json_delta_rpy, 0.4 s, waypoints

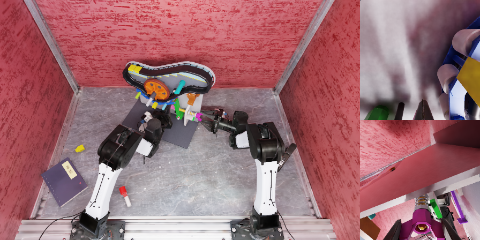R 477 -113 109, 38 92 -1, -37 14 -92, 45. L 533 52 103, 95 -31 0, 11 33 94, 0. Camera -132 21 962, 57 -3 -82, -1 -100 3

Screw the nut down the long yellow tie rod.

{"right": {"position": {"x": -0.3, "y": -0.9, "z": -1.7}, "rotation": {"roll": 2.0, "pitch": 4.0, "yaw": 0.2}, "grip": 0.00}, "left": {"position": {"x": 0.7, "y": 0.8, "z": -0.5}, "rotation": {"roll": 0.1, "pitch": 0.4, "yaw": 0.0}}}
